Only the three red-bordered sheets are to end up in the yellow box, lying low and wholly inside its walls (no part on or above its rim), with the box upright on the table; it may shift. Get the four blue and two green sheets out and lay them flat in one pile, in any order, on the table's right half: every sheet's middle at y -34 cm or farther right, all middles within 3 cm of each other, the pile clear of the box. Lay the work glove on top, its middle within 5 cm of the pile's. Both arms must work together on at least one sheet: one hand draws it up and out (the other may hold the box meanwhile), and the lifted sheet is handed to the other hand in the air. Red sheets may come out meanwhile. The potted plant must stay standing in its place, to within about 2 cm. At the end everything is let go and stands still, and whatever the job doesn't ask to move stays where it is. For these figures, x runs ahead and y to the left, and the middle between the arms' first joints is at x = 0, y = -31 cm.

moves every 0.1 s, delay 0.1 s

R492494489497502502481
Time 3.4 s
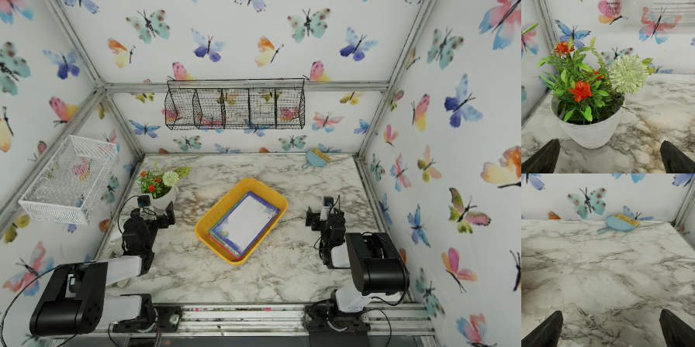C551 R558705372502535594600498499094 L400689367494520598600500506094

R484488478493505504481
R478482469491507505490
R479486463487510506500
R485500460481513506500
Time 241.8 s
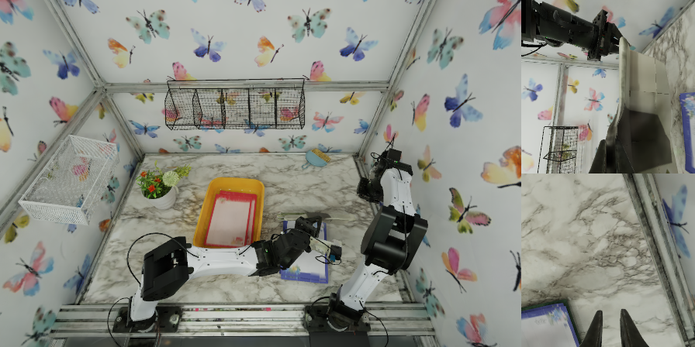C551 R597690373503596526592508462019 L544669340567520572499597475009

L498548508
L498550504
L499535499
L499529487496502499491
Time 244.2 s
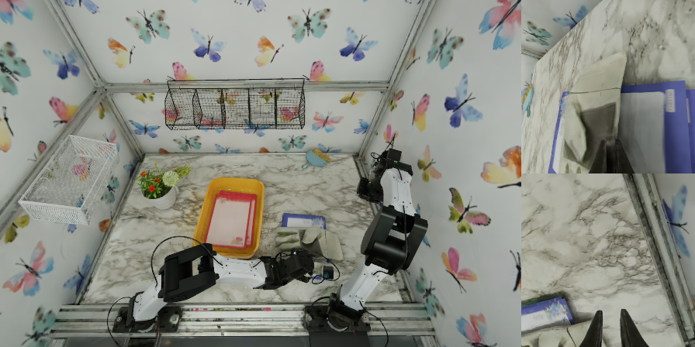C551 R597690373503596526592508462019 L543712324566558547500563422009

L496514493493501503491
L496512494495501503491
L496511495496501504491
L496511495496501504491
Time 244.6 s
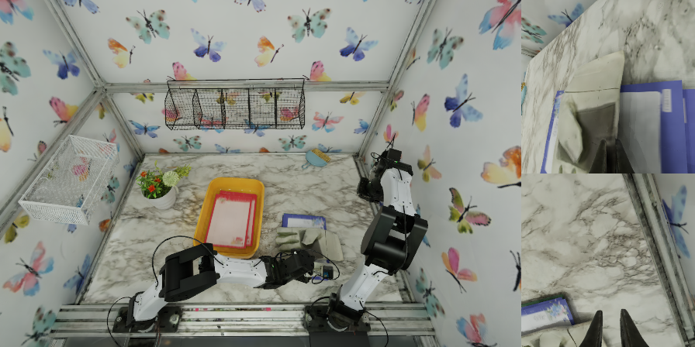C551 R597690373503596527592508462019 L543713323566560545500560420009

L496511495496501504491
L495510495497501503491
L496508497498501502491
L497506498
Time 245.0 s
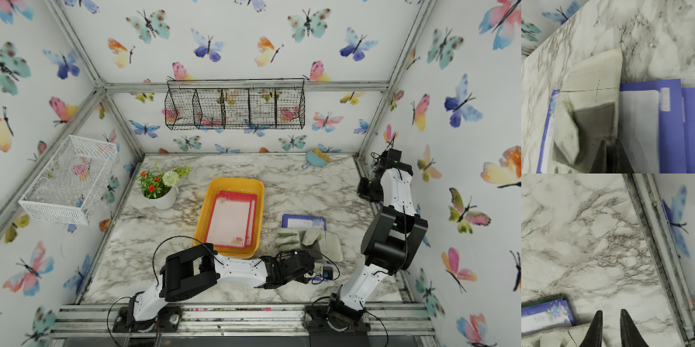C551 R597690373503596527592508462019 L543714322566562543498558419009

L497505498
L497505499
L497504499
L497504500
L497504500
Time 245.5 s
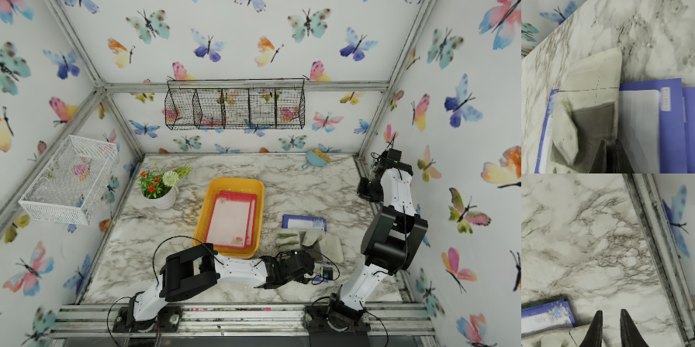C551 R597690373503596527592508462019 L543715322566562542498558418009

L497503500
L498502500
hold
hold
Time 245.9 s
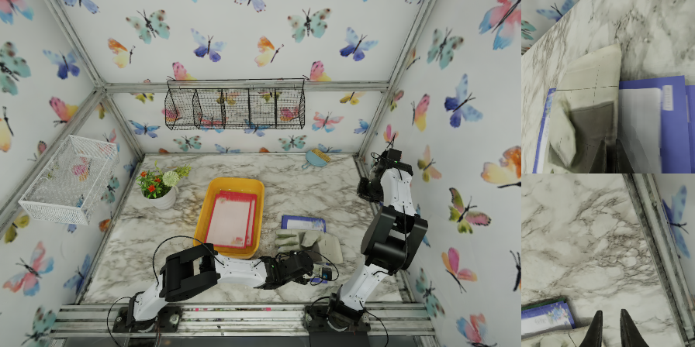C551 R597690373503596527592508462019 L542716322565563542497557418009

hold
L501499500500500500517
L501499500500500500517
L501499499500500500514
hold
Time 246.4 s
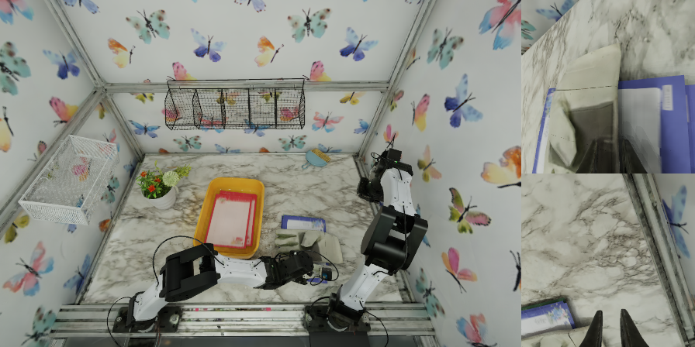C551 R597690373503596527592508462019 L542716322565563542497557418024

L498489495
L495480490
L488465491496500501500
L483447494491499500500
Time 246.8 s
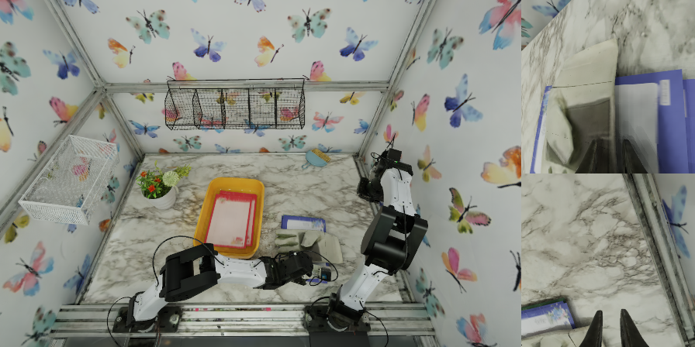C551 R597690373503596527592508462019 L541717321563565542496557418024

L479430500485499499500
L474424506481499499500
L471424512477498500500
L469427509475499502500
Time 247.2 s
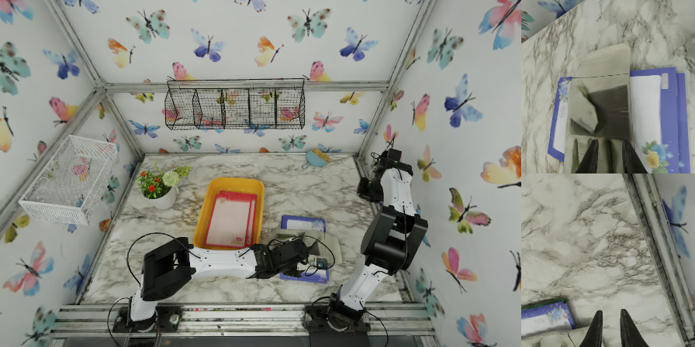C551 R597690373503596527592508462019 L534701323562571534497546411024

L467431503474500503500
L465435498473501505500
L472454491480502504500
L480471486486503503500
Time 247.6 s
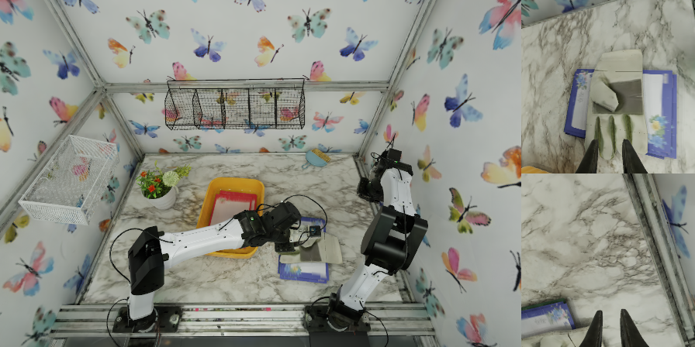C551 R597690373503596527592508462019 L527681331560577520500525403024

L486488482491503503500
L492489485495503501500
L498485488498502499500
L500483491499502497500
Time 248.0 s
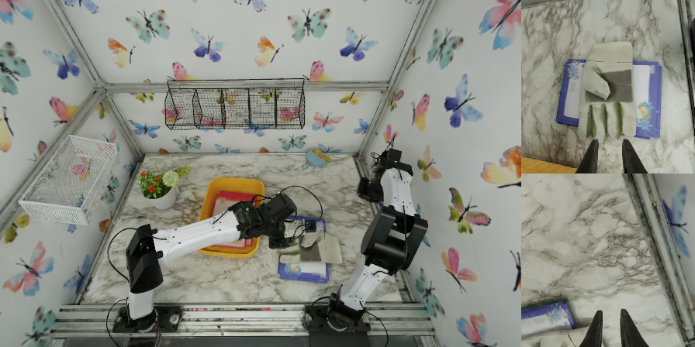C551 R597690373503596527592508462019 L522681329556582512498516401024

L500482494500501497500
L502482496501501496500
L502485498501501497500
L502492498
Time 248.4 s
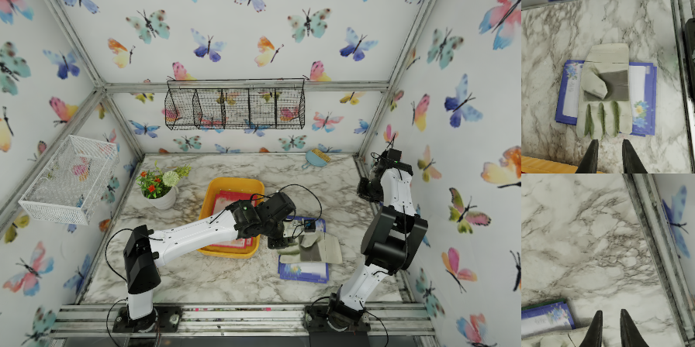C551 R597690373503596527592508462019 L522677328558581511498515401024

hold
L500504500
L500504500
L500504501
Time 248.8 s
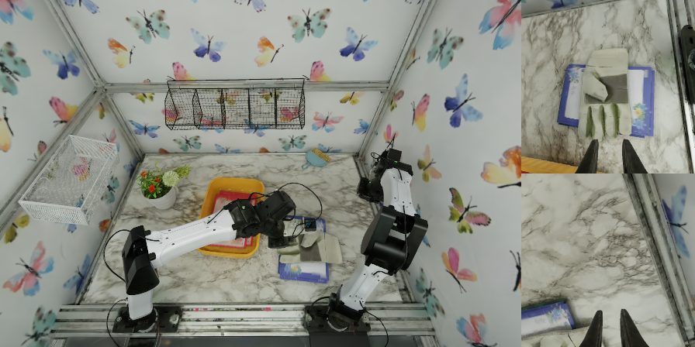C551 R597690373503596527592508462019 L522675328559580511497515401024

L500504501
L500504501
L500504501
L500504501
L500503501
L500504501
L500503501
L500503501
L500503501
L500503501
L500503501
L500503500
L501503500
L500503500
L500503501
hold
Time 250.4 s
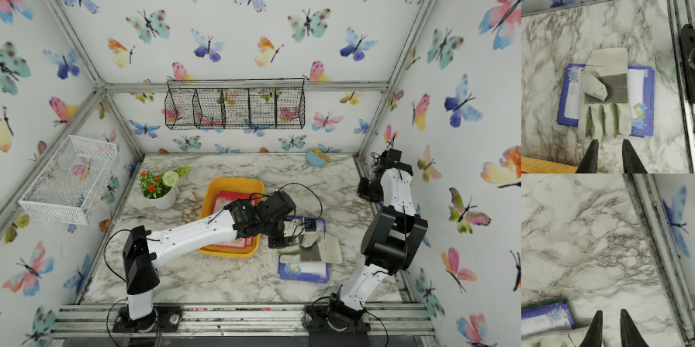C551 R597690373503596527592508462019 L522676328558580511497515401024

done
